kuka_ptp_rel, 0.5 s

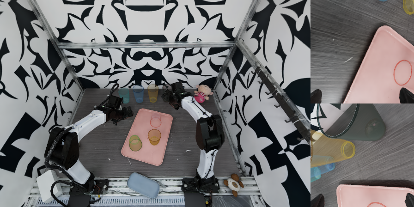R joints 16 112 92 -32 -6 50, 500 -152 147, 57 27 -77, -36 -77 -53, 90. L joints -22 97 71 -31 6 -39, 392 134 115, 45 -28 -85, 18 -90 40, 90. Camera -121 -47 902, 62 -1 -79, -1 -100 1

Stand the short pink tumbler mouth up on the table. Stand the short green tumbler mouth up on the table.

R: PTP_REL {A1 4.93, A2 13.74, A3 28.76, A4 -32.74, A5 -10.68, A6 30.65}
L: PTP_REL {A1 -9.42, A2 4.86, A3 20.50, A4 -35.02, A5 9.69, A6 -15.33}
